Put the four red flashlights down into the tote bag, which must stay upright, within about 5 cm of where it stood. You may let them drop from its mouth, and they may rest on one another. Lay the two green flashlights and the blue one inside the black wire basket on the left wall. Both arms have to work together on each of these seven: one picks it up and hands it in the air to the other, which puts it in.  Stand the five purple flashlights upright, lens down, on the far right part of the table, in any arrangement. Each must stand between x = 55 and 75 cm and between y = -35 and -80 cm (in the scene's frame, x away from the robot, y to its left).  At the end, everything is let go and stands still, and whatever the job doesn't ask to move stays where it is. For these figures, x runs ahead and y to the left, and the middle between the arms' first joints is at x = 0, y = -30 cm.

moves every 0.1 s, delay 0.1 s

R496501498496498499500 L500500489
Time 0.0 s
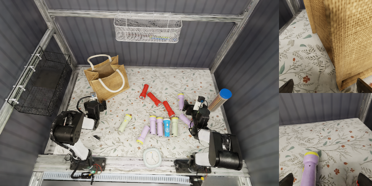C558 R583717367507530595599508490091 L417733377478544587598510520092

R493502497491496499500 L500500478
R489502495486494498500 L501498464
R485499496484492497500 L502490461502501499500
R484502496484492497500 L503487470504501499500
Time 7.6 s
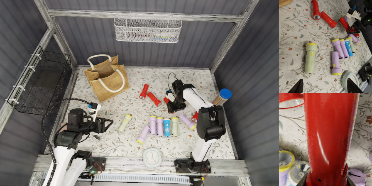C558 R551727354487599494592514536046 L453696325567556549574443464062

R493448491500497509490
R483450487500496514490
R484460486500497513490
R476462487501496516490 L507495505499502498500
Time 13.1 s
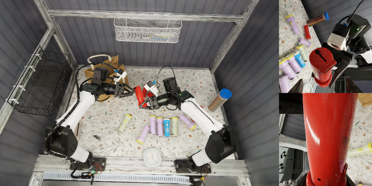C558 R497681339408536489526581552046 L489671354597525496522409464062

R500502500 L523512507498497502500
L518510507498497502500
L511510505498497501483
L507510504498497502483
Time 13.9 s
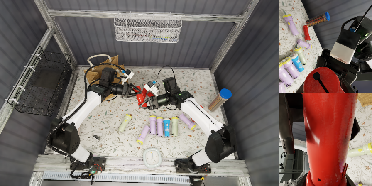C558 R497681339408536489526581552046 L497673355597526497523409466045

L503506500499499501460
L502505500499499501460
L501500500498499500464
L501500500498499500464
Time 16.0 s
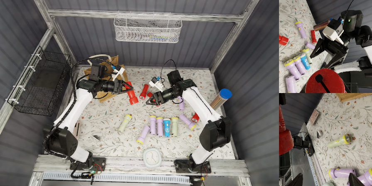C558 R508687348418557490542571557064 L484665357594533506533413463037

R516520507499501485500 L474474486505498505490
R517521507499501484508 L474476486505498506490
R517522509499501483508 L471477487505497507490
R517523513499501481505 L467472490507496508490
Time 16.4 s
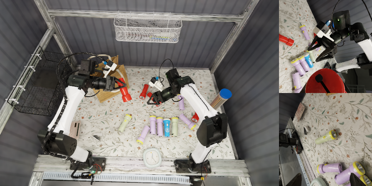C558 R512693352428569492553562559069 L475656356592537512538418458037

R519530516499501478500 L463474501509494510490
R521534516500501475500 L464485509508493512490
R519526510499501480500 L475498509504495510490
R518525509499500479500 L477506516504494510490
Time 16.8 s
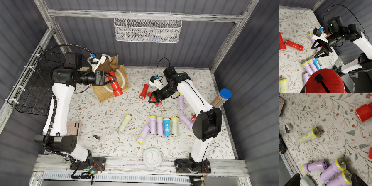C558 R516701359442581495564549559072 L464646359588541524548428450037

R518525510500500478500 L479509523507493511490
R516523509499500480500 L481505525508493510490
R518527508499500479500 L478504533511492511490
R520527509499501477500 L477503538513492512490
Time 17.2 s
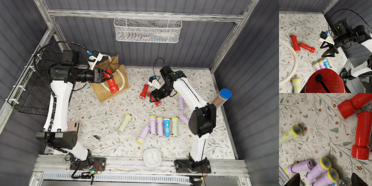C558 R519707364458591498571535561072 L459649365582548531557435450037

R519524509499501479500 L479502536513492511490
R519525510499501478500 L477503539514491512490
R521526511499501477500 L476502541515491513490
R520523509499502479500 L477501538515491512490
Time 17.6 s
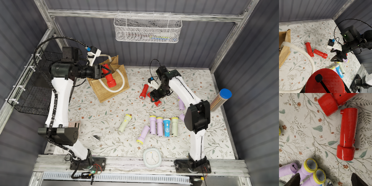C558 R523715370475597500576520561072 L455651375574552542567446449037

R519522507499502480500 L476501542515491513490
R520520505499502481500 L475500543516490513490
R517516504498502483500 L476500540515491512490
R514511500497503488500 L474500542516490513490
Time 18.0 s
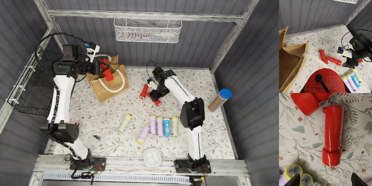C558 R526721375492600502578505562072 L450653387565553554576460449037

R511506495497503491500 L473499544517490514490
R510503492496503494500 L475500541515491513490
R508502491496502495500 L475503541514491512490
R507502490495502496500 L476502539513491512490
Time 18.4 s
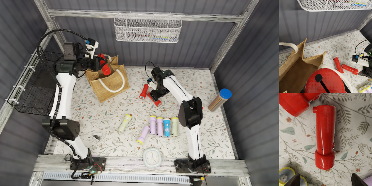C558 R528723376498600504578499562072 L445655399554552567584476451037

R506502490495502497500 L477499535513491511490
R505502492496502497500 L479498531512492510490
R503501494497502498500 L481497527511493509490
R502501497 L483498523509494507490
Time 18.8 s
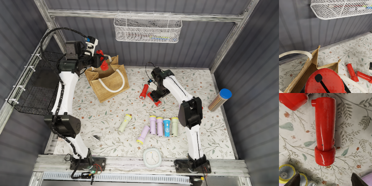C558 R529723374500600501579499561072 L441655407546549574588486455037

L485500520508495506490
L486500517506496506490
L487500516506496505490
L487500516506496505490
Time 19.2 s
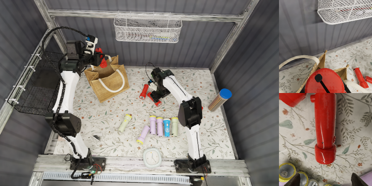C558 R529723373501600499580500560072 L439656411541547578590493457036

L487497515506496505490
L488497513505496504490
L490499511504497504490
L491497508504498503490
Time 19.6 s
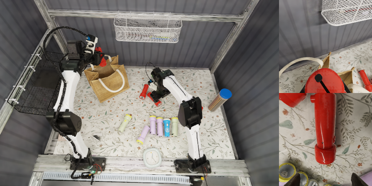C558 R529723374501600499580500560072 L438656414539546580591496459036

L492495506504498503490
L492495506504498502490
L492496505503498502490
L493497504503499502490
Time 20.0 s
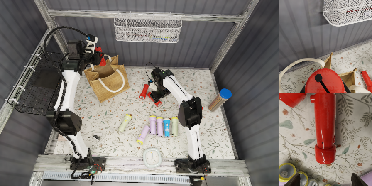C558 R529723374501600499580500560072 L437656415537545581591498459036

L495498503
L498499502
hold
hold
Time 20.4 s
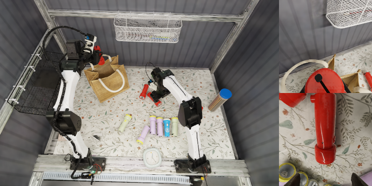C558 R529723374501600499580500560072 L436655416536544582592500460036

hold
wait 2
R500509500 L501510500
R499519500 L501521500
R500531499 L501535499
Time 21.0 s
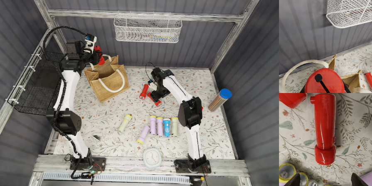C558 R529724374501600500580500560072 L436658416536544582592500460036

R500538498 L501535497
R499530500 L501512495505500499490
R498528501 L501498496508500500490
R498527501 L501493497510500500490
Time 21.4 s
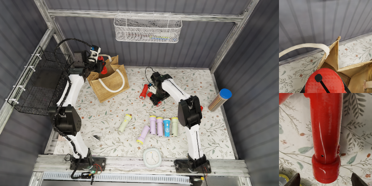C558 R529733373501600498580500560072 L436678417536551578592496460036

R499525499 L501494496509500500490
R499522499 L501497496507500500490
R499515499500499500480 L501490496506500500490
R500509498500499500480 L501484496506500500490
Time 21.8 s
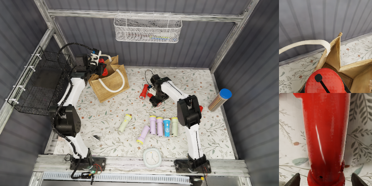C558 R529739374501600500580500560068 L436683417536549580592498460036

R501506497500499500489 L501481496505500499490
R501505496 L501482495505500499490
R501504495 L501483494504500499490
R501503495 L501484493503500499490
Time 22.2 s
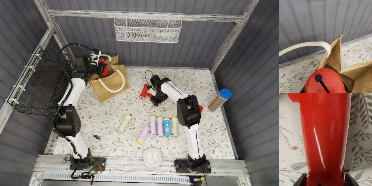C558 R529741374500600501580499560053 L436682417536547581592499460036

R501502495499500500460 L501485494503500499516
R500500498500500500460 L501489496502500499516
R499498499500500500460 L501497498500500499515
R500498499500500500460 L501506499
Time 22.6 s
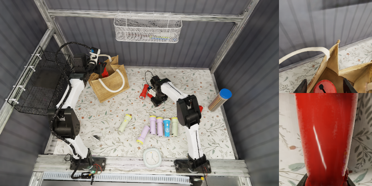C558 R529742373501600499580500560045 L436676416536542583592501460051

R500498499500500500460 L501511499496500499500
L501511499496500500500
R500490499 L499505492496500500500
R499481499 L496499485496500500500
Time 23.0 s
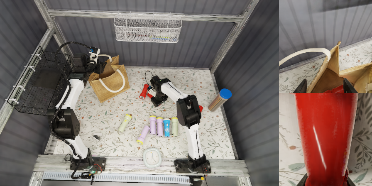C558 R529742373501600499580500560045 L436676416536542583592500460051

R500466499 L496491477496501499500
R500452500 L496480471497502498500
R499448502 L497477473498502498500
R499444500502500503490 L505482473496504496500
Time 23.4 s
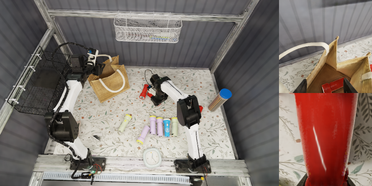C558 R529736373502600498580500560045 L434673410536545582592498460051

R500442495500500503490 L511490473492506494500
R499445494500500504490 L513495476491506494500
R494447490499500509490 L519492473489508492500
R491451483498500514490 L525485470488510490500
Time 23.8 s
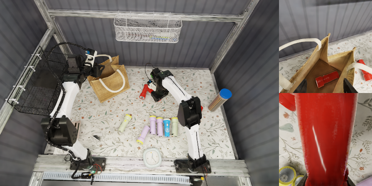C558 R528724374499600500580501560045 L436672403542549577590491457051

R486456477496500520490 L531480466487511488507
R481458476497500524490 L534480463486512486507
R477463474496499527490 L538484461485513485508
R476467477496500529490 L539486461484514485500
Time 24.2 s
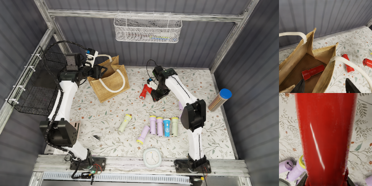C558 R522713366481598495577518561045 L443667394555553565583474451059

R474469481497500531490 L539487461483514485500
R473468483498501532490 L538485460483514485500
R471465484499501533490 L538487460483514485500
R470462484500501534490 L537489460482513485500
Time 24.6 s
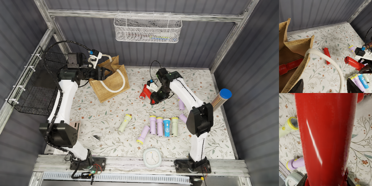C558 R517709358460591490572538559045 L452664385567554552574458447062

R469461485500501534490 L537490461482513485500
R470460486500502535490 L537488461482513485500
R470460487499502535490 L537486461482514485500
R470459487499502535490 L536486461482514485500
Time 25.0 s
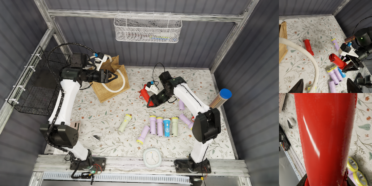C558 R510703350437577488559557557045 L461662375578552535562441448062

R470457487499501535490 L535491463482513485500
R469455486500501536490 L534497464482513485500
R471455488500500534490 L529508468483511487500
R473457489501499531490 L524514471486510489500
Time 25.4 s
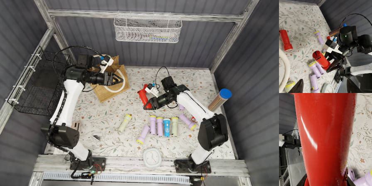C558 R503698344419557488544573552045 L471661365587545517548426453062

R476458493503499527490 L519513476490508490500
R482463497503499522490 L514504484495506492500
R486465499504499519490 L512501488498505493500
R488467500505498517490 L510499490500504494500
